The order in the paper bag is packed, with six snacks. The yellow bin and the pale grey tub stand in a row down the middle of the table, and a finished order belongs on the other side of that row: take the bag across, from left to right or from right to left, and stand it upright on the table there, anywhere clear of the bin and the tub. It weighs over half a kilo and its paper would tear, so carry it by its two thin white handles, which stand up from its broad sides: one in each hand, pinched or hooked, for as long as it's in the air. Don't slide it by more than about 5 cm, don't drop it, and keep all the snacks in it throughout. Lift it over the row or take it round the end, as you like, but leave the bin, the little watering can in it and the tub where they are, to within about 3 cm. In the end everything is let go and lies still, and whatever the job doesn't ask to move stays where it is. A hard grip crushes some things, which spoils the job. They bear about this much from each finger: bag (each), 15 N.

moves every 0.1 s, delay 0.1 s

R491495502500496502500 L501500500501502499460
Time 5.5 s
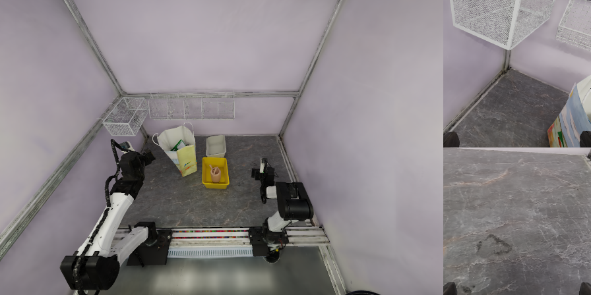C550 R567713381507546588600491496093 L392653367458528587588488546093

R483490504500493504500 L503499501502505498460
R465478509501485508500 L506498502504510496476
R449463516503479512500 L509497503506514494500
R434452520505474516500 L512495503508518493500
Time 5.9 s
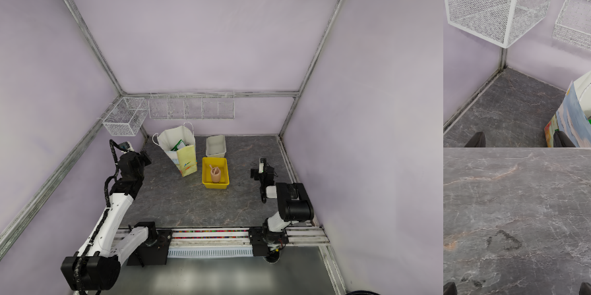C550 R562712381500549587600495504093 L392654367462529588589486543051

R428452518504471518500 L517492505510521492500
R426457514501469519500 L519490506511523491500
R426458512500468519500 L521489507512524491500
R425457512500468519500 L522488506512525491500
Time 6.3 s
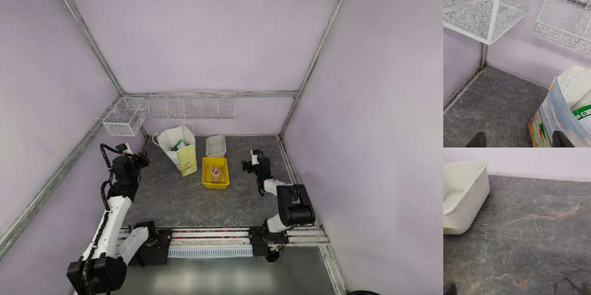C550 R542698388468541586595509531093 L394654368478526594593476528050

R424461511498467519500 L524487505513525491500
R424463509498467519500 L524485505513525491500
R426462508498467519500 L524485505513526491500
R426460507499467518500 L522486505512526491500
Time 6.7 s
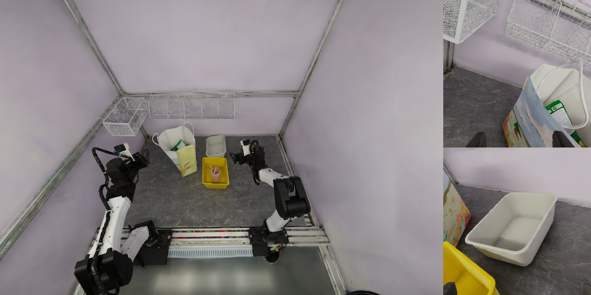C550 R520685394437531571578524558093 L398653369500519598594465507050

R427457507499467518500 L522487504512525491500
R428456507499467518500 L523487502512525492500
R429456506499467518500 L523486501513525492500
R430456505500467518500 L521485500513525492500
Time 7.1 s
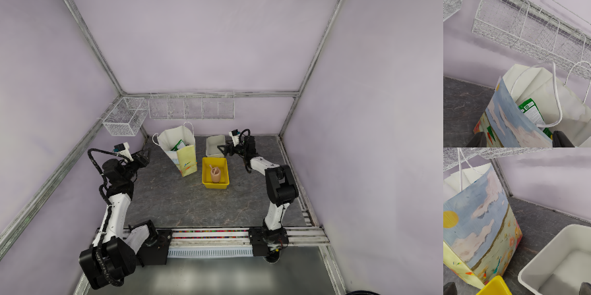C550 R498673400414517548551535579093 L402653371521510597589456485050

R430455504500467518500 L520485499513525492500
R437457502501469517500 L519485497513523493500
R445460500500472515500 L518484496512521495500
R460469498500478512500 L515485495511517497500
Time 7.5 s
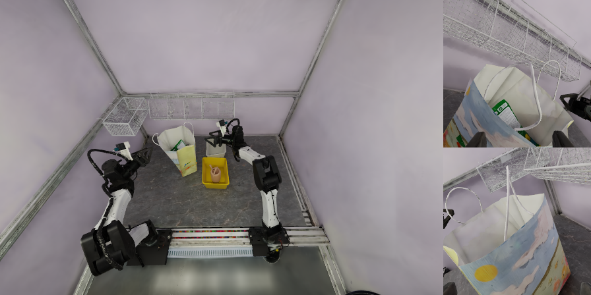C550 R476661405402500520518540590093 L406652373541499591578449465050

R470475497499483509500 L512485494510513498500
R483485495499489505500 L508489494507509499500
R491491495499493503500 L505492494505505500500
R496495496499496501500 L502495496504503501500
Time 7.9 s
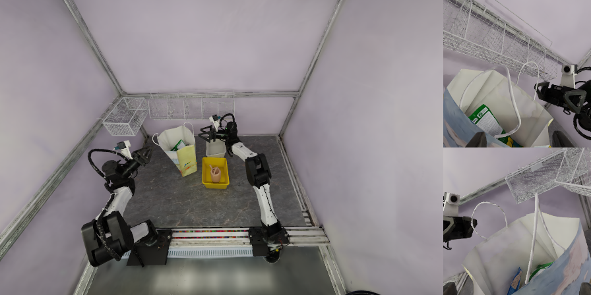C550 R468655405400491504500541591093 L409649372551491586571449452050

R497497498 L501498497502502501500
R497498499 L500500498
R497499500 L500502498
R497500500 L500502499
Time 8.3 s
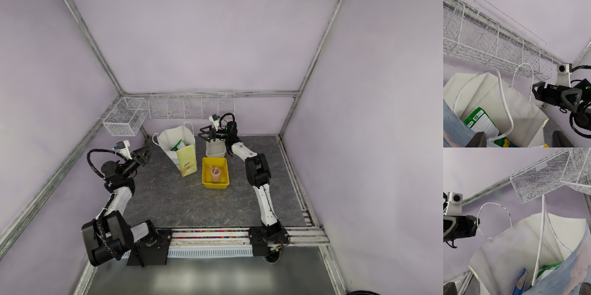C550 R467654404400491501497542591093 L409647371553489584571451450050

R497500500
R498500499
R498500499
hold
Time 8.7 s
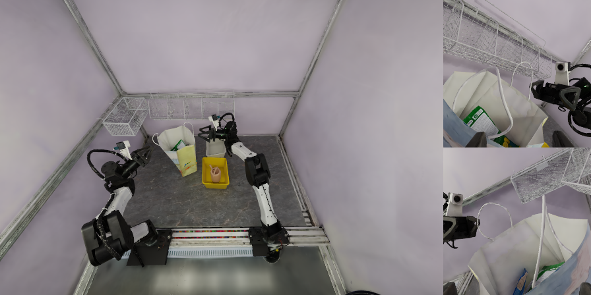C550 R467654404400491501497542591093 L409648371553489584571451449050

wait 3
R497499500 L501501504
R493497499 L503501507
R484494495500498499500 L506502514
R477493491500497498500 L508500519
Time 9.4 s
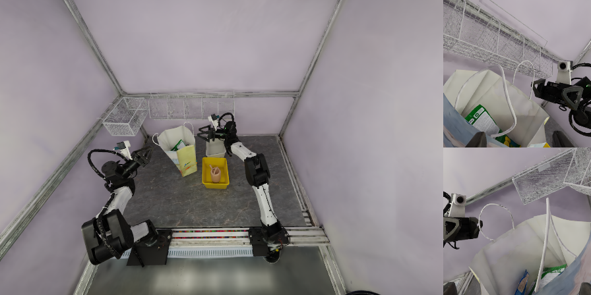C550 R465653403400490500496541591093 L409649372553490584570449450050

R473495493499498497500 L512496524
R472499495499499497500 L512490526504498501500
R473504501498501497500 L513486527505497502500
R474507505497502496500 L512486528505497502500
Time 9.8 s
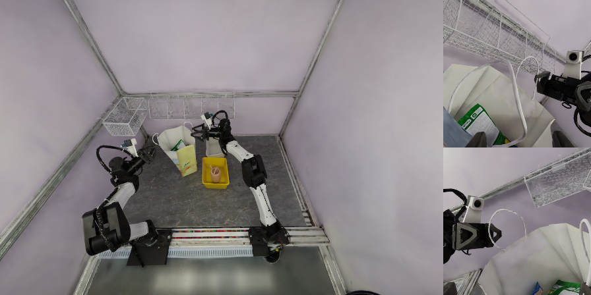C550 R457648399401491494491538592093 L414652378555492583568447450050

R474509507497503496500 L512486528505497502500
R474508507497504497500 L512486529505497502500
R475507506497504498500 L512486527505497502500
R476507506497504498500 L511486525505497502500
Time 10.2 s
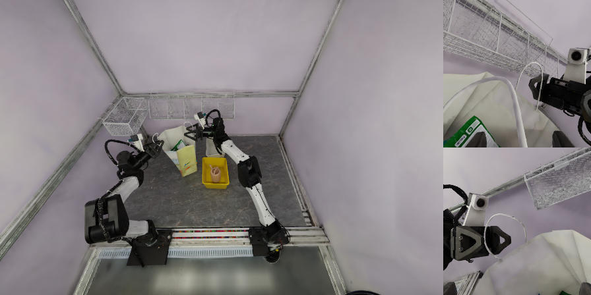C550 R448648399401492494491539592093 L418652387555492583569447450050

R481502509497505499500 L507482519504497502500
R485497511498506500500 L505479514504497502500
R491492511498507500500 L503476509503498501500
R495489510497507501500 L502477507503498501500
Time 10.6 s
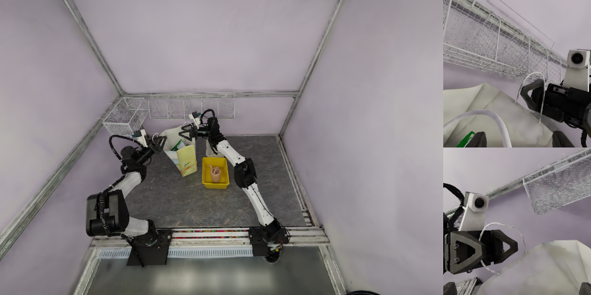C550 R441646400401491496492539592093 L420649392553491584570449450050

R498494508497506500500 L502483505
R499499507497504500500 L503487503
R499503506497503499500 L504489502
R499503505498503499500 L504489501
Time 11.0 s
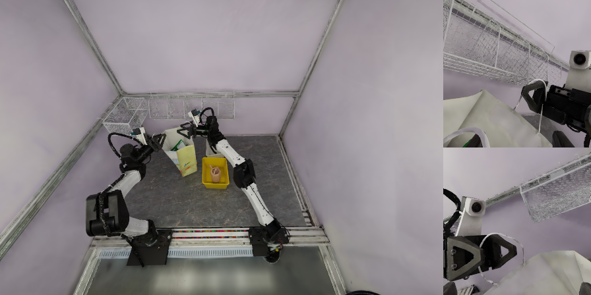C550 R440644401401490499495539592093 L420647393552490585570449451050

R500503505498503499500 L504488501
R500502504 L503488501
R500502503 L503489501
R500502502 L501492500
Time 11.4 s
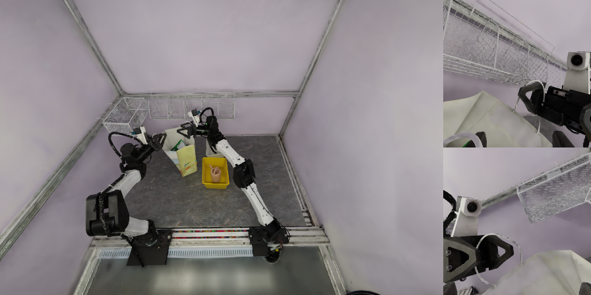C550 R440644402400490501497540592093 L421646393552490585570449450050

L501495499
L500497499
L500497498
L501497498
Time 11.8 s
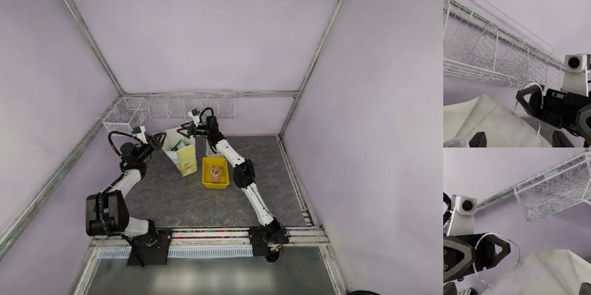C550 R440644402400491502498541591093 L421645394552490585571450450050

L500497499
hold
R500497498
R500497499
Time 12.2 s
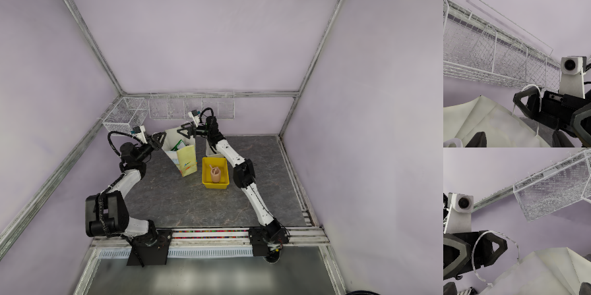C550 R440645403400491502498542591093 L421644393552489585571450450050

R500497499
R501494498 L500498500
R501490498 L500496499
R501479494 L500487497499503500500
R502467489 L500478494499506500500
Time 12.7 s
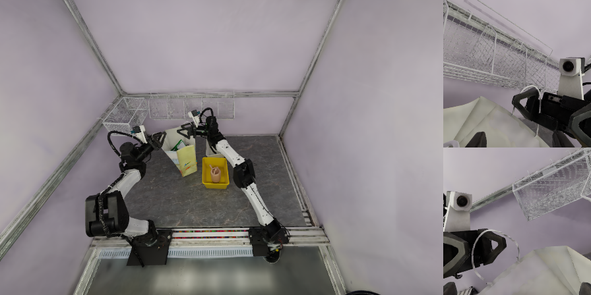C550 R440645403400492502498543590093 L421644393552489585571450450050

R503451480502503502500 L499461489500511500500
R504439473503505502500 L497444483502515500500
R508421465504508503500 L496428478504518501500
R513403460508510504500 L498419475507520501500
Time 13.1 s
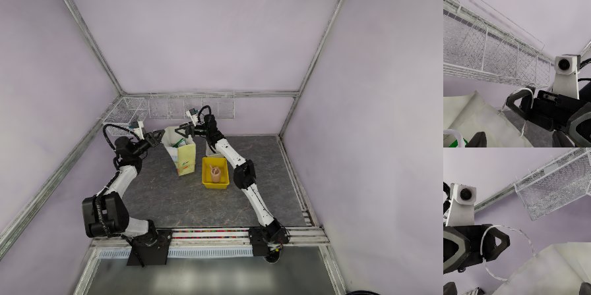C550 R438641399400496504501548588093 L421637393561494579564445447050

R521396458509511505500 L506416473508521502500
R529392459511512506500 L514424474505523501500
R541394462511515506500 L525436478502523501500
R550398464511517506500 L531444482499522501500
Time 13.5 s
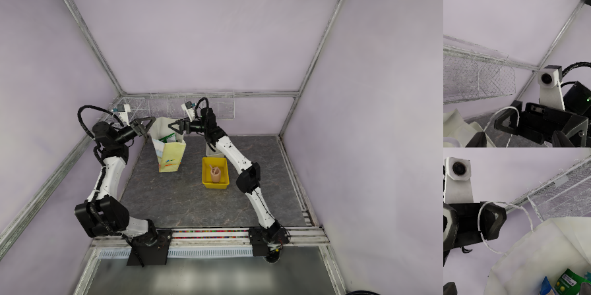C550 R439622388401498511509548587093 L422610386574489566553450431050

R561411469510517506500 L543457486498519500500
R569426475510516506500 L554465489498516500500
R575448484509512505500 L562480494499511500500
R580464494508510505500 L563489501499505500500
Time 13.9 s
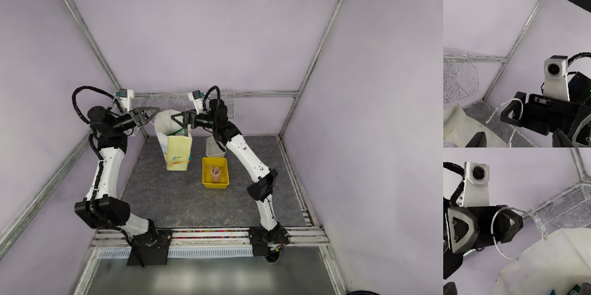C550 R454602378403497524520546587093 L437595380587490548537450422050

R582472499509508505500 L563497508500500500500
R579473495510504506500 L562498513502497500500
R576468489512502506500 L561496515504494500500
R575463484513502505500 L561493515506493500500
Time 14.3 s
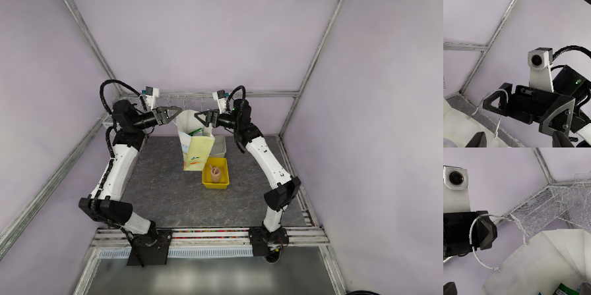C550 R479604382407501536531549581093 L462596379591492540529445422050

R575460481514502504500 L561489514507493500500
R573461479514502503500 L560487513508493500500
R572466479512502502500 L560486513508492500500
R569471480511503501500 L561486512507492500500
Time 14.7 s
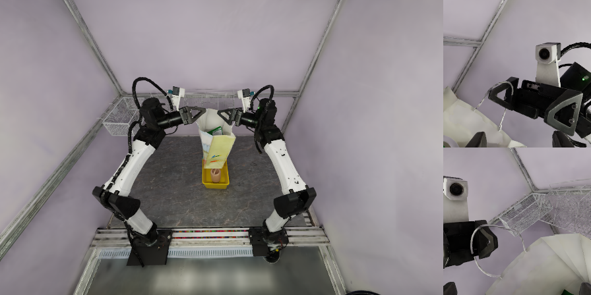C550 R504601383410500543537548579093 L485597380592495539530445422050

R567476481509503499500 L562487512507493499500
R566480481509502498500 L561488512507493499500
R564491482509502498500 L559499513507493498500
R562503482508501497500 L558510513506494499500
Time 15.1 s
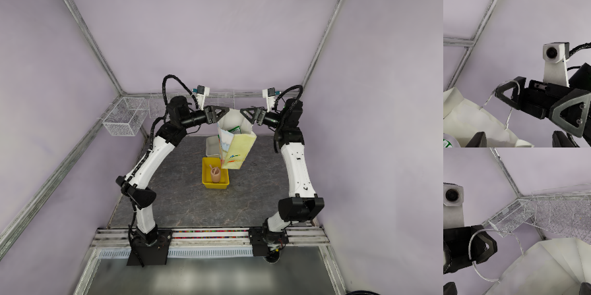C550 R528600384413500550544548576093 L509596381592496540531447421050

R554521483509500497500 L553530514505495499500
R547532486510499497500 L548541516506495497500
R535542488512498496500 L536549517507496496500
R527543491514497495500 L529548518510496493500
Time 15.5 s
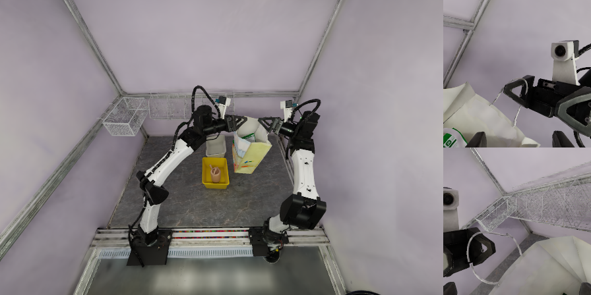C550 R548616384417501555547553570093 L528614383591503541536445424050

R516536491516497494500 L518537517513497491500
R509529491518497494500 L511527514514498489500
R504518492518497493500 L504511510515498488500
R502511493517497494500 L501501506515498488500
